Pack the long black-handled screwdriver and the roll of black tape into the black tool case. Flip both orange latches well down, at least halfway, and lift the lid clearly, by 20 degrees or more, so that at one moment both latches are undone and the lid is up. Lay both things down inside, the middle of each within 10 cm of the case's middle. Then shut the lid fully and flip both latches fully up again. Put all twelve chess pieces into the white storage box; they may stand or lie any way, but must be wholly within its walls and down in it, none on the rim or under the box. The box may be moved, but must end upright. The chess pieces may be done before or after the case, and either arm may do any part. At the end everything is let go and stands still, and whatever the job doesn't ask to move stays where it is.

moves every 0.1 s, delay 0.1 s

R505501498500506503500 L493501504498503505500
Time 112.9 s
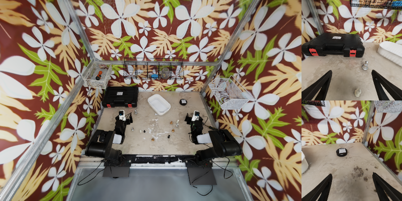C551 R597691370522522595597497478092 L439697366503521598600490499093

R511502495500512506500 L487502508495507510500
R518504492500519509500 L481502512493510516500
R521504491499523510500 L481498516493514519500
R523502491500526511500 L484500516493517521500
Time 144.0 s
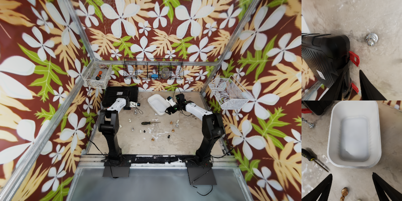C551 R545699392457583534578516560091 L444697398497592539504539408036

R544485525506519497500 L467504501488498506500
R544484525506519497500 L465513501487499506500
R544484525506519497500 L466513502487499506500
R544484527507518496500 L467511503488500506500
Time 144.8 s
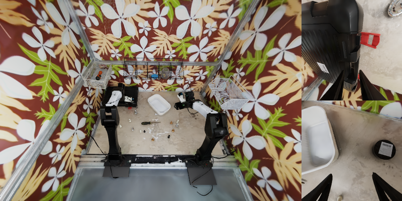C551 R572698403476584549595510530091 L428697409489596527504528404036

R542503528505519496500 L480523495491500504500
R532499523505515496500 L486519491492500503500
R527498522506513496500 L489516493494500503500
R525496522506512497500 L490515494496500502500
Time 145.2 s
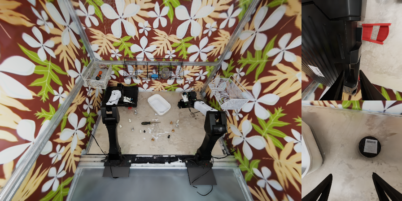C551 R582703407486585551599507516091 L426702409488597523503523403036

R525497523506512497500 L490516495496500502500
R524497521506512497500 L490516495496500502500
R519494517506509497500 L490516494496500502500
R515492516506507497500 L491518493496499502500
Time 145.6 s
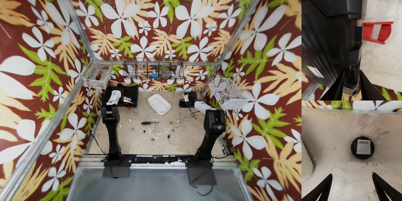C551 R587705410491584553600506507091 L425703410487597523503523403036

R514493515506507497500 L491518493496499502500
R515495515505507497500 L491519492496499502500
R516496514505507498500 L491519492496499502500
R517496514505507498500 L491519492496499502500
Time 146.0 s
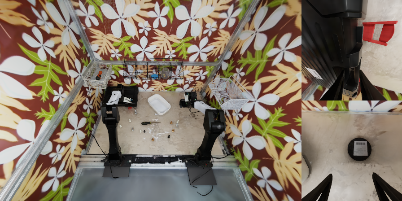C551 R589707411494584554600505503091 L425705410487597523502523403036

R516494515505507498500 L491518493496499502500
R514493514505506497500 L491516493496499502500
R511492512504505497500 L491515493496499502500
R509490511505504498500 L491515492495499502500
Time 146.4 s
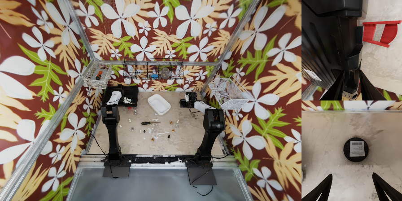C551 R591708412496584554600505501091 L425705410487596524502524403036

R509489511505503498500 L492515491495499502500
R508490511505503498500 L492515491495499501500
R508490510504503498500 L492514491495499501500
R507491509504502498500 L492513492496499501500
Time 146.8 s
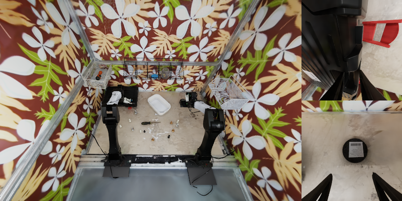C551 R592707413497583556600504499091 L424707409487597522503523403036

R505494506503502499500 L495509494497500501500
R503498503 L498504497
hold
hold
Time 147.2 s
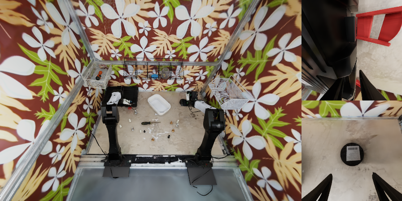C551 R593705415499582558600503498091 L423709408486597519503520402036

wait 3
L501499500500500500495
L501499500500500500495
L501499500500500500494
L501499500500500500494
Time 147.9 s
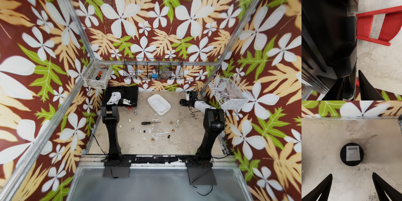C551 R593705415499582558600503498091 L423709408486597519503520402029

L501499500500500500494
L501499500500500500494
L500499500500500500494
L501499500500500500494
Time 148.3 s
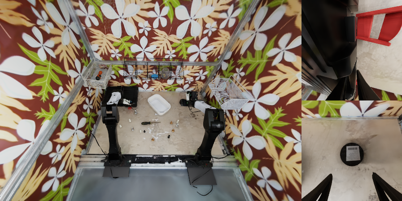C551 R593705415499582558600503498091 L423709408486597519503520402022

L501499500500500500494
L500499500500500500494
L500499500500500500494
L500499500500500500495
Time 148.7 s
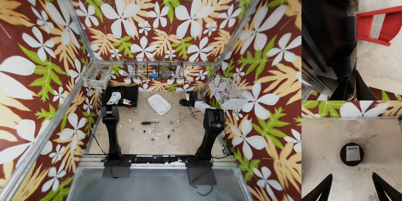C551 R593705415499582558600503498091 L423709408486597519503520402018

L500499500500500500495
L500499500500500500507
hold
hold
hold
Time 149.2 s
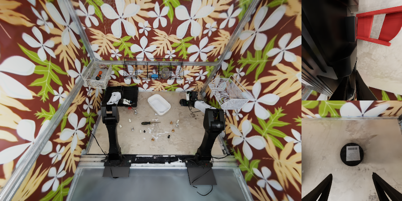C551 R593705415499582558600503498091 L423709408486597519503520402018

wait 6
L500496501
L500493501
L500487502
L500481503500500500500
L500473504500500500500
L500468503499499500500
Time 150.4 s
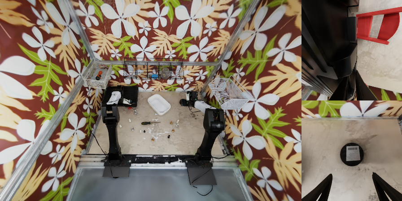C551 R593705415499582558600503498091 L423708408486598516503517401018

L500463505
L500460506
L499460508503500501500
L499461509505500501500
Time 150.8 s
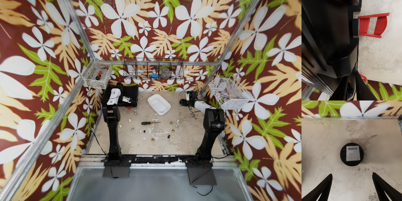C551 R593705415499582558600503498091 L423700409486598512503513401018

L499466509506500501500
L499469509507500501500
L499473508507500501500
L499477508507500501500
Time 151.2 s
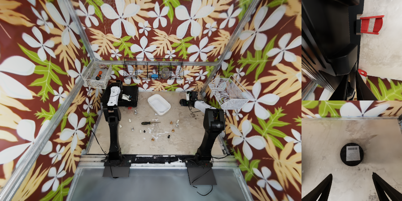C551 R593705415499582558600503498091 L423696410486598512503513401018

L499479508507500500515
L499479508508500500515
L499480508511500500510
L500486504512501500500
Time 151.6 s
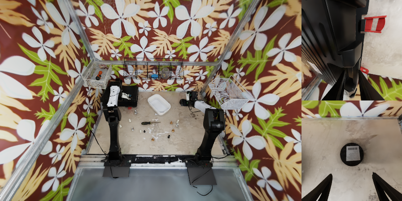C551 R593705415499582558600503498091 L423693411486598516503517401032

L502477499520501499512
L502465501529501498512
L502466505535501498523
L501471511539501497517
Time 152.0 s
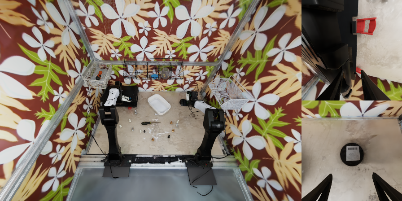C551 R593705415499582558600503498091 L424691403487596526503527404051

L499484518539500497525
L498493520538500496517
L498493523539499497525
L498488524540499497517
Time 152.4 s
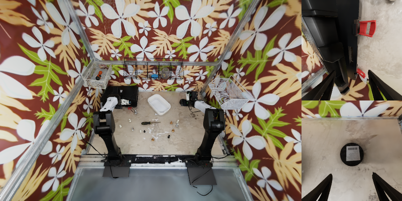C551 R593705415499582558600503498091 L424697400489585552503553415088

L498482523540498497509
L498476523537498497500
L497474520533498497500
L498472518529498497500
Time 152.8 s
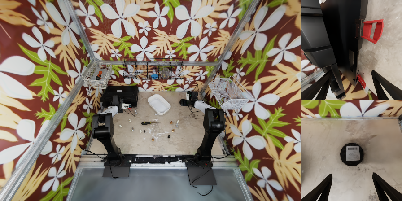C551 R593705415499582558600503498091 L424700400489572568505569428092

L498473515531498497500
L498475512533497497500
L498475511529498497500
L497473513526498497500
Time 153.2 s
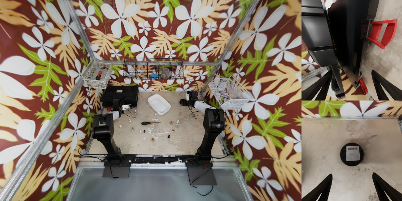C551 R593705415499582558600503498091 L424701400489559580506581442092

L497473515523498497500
L497482510517499497500
L498490505511499498500
L498491502508499498500
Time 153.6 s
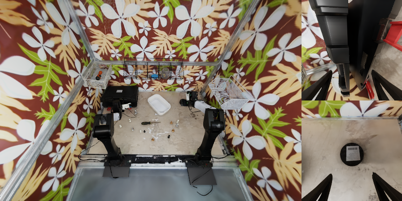C551 R593705415499582558600503498091 L424696403489547588507588454092

L498492501507499498500
L498494500506499498500
L498495500505499498500
L498496500504499498500
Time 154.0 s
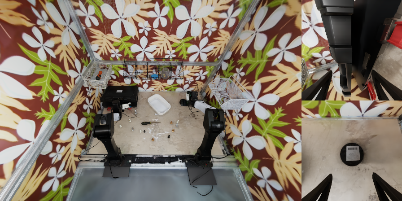C551 R593705415499582558600503498091 L424696403488545589508590456092

L499495501504500498500
L499496501
L500498501
hold
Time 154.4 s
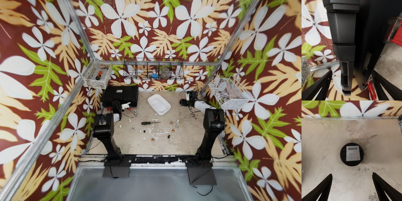C551 R593705415499582558600503498091 L423694403489541590509591460092

hold
L501502499
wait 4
R500510506 L500503507
R500520512 L499505514
